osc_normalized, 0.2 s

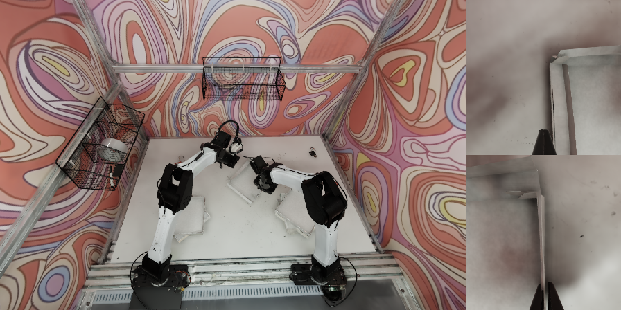R 386 -139 20, 33 -12 -94, -63 -76 -12, 5. L 502 13 75, 36 -47 -81, -63 -76 16, 0. Camera -118 37 871, 64 -1 -77, -1 -100 1

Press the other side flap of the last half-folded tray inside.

[-0.010, 0.007, -0.012, 0.003, -0.005, 0.000, 1.00, -0.012, -0.017, -0.067, 0.000, 0.000, 0.000, 0.99]
